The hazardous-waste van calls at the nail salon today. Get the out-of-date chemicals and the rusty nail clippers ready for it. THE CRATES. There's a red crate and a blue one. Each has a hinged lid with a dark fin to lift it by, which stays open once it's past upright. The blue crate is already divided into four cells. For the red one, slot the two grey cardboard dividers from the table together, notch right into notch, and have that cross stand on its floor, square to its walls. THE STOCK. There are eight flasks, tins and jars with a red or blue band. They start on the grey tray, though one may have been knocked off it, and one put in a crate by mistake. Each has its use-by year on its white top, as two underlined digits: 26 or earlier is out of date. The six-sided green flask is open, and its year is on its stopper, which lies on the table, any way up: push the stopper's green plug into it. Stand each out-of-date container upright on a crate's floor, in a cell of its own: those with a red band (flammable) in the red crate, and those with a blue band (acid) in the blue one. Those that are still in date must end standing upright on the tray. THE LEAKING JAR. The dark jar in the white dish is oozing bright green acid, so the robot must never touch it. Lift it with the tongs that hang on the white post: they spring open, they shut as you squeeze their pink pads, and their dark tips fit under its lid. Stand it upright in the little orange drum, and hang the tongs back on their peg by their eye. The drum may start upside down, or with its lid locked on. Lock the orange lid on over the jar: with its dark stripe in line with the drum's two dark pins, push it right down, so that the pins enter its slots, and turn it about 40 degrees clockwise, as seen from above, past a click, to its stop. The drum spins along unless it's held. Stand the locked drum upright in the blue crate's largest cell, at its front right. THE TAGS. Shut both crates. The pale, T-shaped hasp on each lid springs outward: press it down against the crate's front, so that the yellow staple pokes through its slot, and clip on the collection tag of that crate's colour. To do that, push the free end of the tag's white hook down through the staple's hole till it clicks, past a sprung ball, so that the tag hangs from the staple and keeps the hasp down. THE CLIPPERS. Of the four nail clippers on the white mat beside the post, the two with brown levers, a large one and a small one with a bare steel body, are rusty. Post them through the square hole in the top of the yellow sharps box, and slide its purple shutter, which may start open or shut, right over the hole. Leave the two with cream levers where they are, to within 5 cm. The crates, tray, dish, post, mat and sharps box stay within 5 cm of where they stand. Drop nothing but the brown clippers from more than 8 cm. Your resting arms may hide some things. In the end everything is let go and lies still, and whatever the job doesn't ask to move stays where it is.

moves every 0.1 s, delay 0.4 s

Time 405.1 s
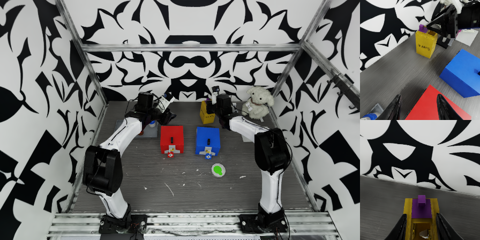C551 R542676434482541589598498521038 L489667399564552556566500425046

R503502500497500502500
R503500501497500502500
R503499501
R502497502
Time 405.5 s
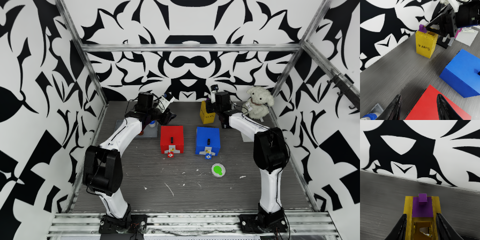C551 R542678434482548586598498521038 L489667399564552556566500425046

R500497501
R499498500
hold
hold
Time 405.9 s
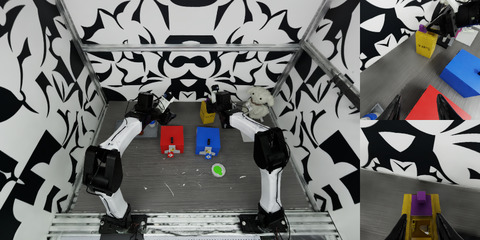C551 R543679434482551584598500521038 L489667399564552556566500425046

R497502508
R496505514
R495506517
R497509514
R498507511
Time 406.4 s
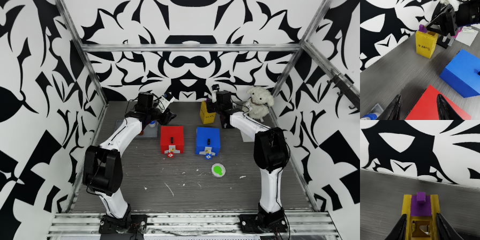C551 R543679434481551584598500521038 L489667399564552556566500425046

R499504509
R499503508
R500503507
R500504508
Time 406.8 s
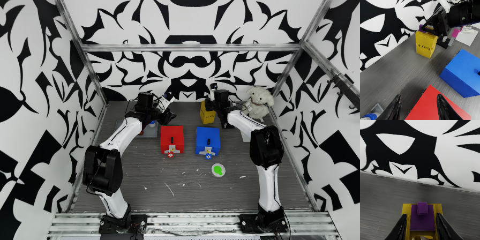C551 R541681439481551584598501521038 L489667399564552556566500425046

R500505508
R501505506
R501503503
R502502502
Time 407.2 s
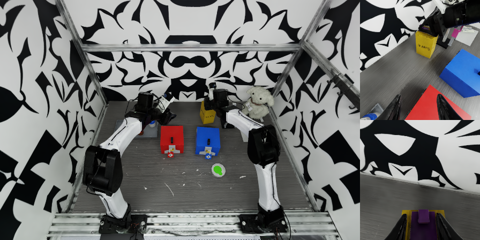C551 R540682441481550584598501521038 L489667399564552556566500425046

R501500501
R501500501
R501500501500501499495
R501500501500501499495
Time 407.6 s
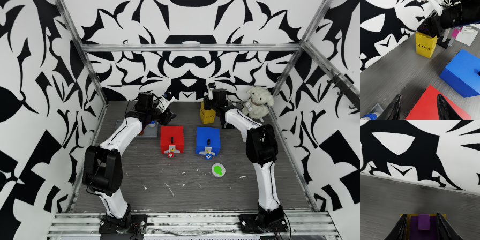C551 R540683443481551584598501521038 L489667399564552556566500425046

R501500501500500499494
R501501500500500499494
R501501500500500499494
R501501500500500500494
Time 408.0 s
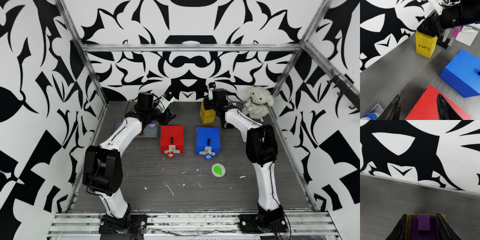C551 R540683443481551584598501521035 L489667399564552556566500425046

R501501500500500500494
R501501500500500500494
R500501500500500500494
R500501500500500500494
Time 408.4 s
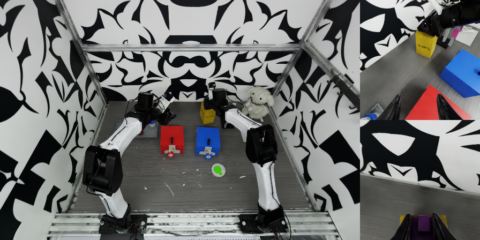C551 R540683443481551584598501521027 L489667399564552556566500425046

R500501500500500500494
R500501500500500500494
R499501499500500500495
R499501499500500500495
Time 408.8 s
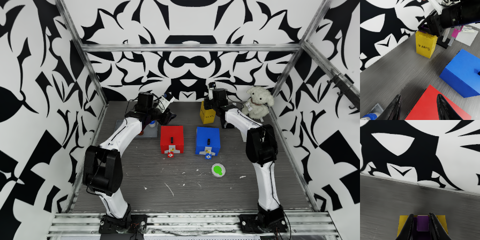C551 R540683443481551584598501521018 L489667399564552556566500425046

R499501499500500500495
R499501499500500500495
R499501499500500500507
hold
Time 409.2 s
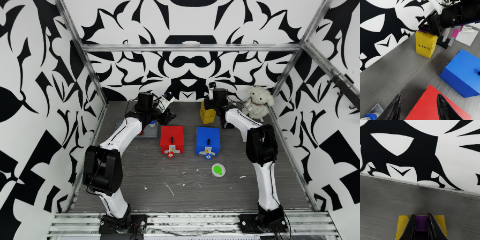C551 R541683443481551584598501521014 L489667399564552556566500425046

hold
hold
R501501493
R503501486
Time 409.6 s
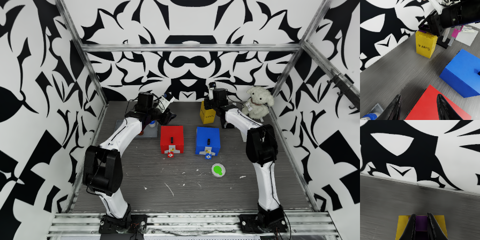C551 R541683443481551584598501521014 L489667399564552556566500425046

R504502481
R506502479
R506502481497500499500
R505502485497500499500
R504502486497500499500
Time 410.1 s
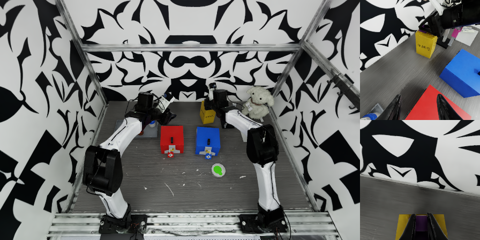C551 R541683442481548585598501521014 L489667399564552556566500425046

R504502486496500499500
R504502485496500498500
R504502484496501498500
R505503484496501498500
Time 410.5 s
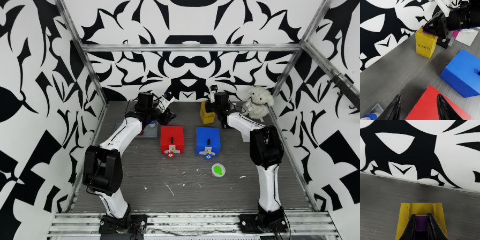C551 R542683439481548586598501522014 L489667399564552556566500425046

R505502487496501498500
R505502490496501498500
R504502492496501498500
R504502492496501498500
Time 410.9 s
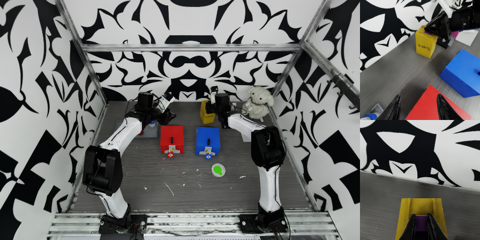C551 R542683436480547586598501522014 L489667399564552556566500425046

R504502492496501498500
R504502492496501498500
R504502492496501499500
R503502493497501499500
R503502496
R502502498
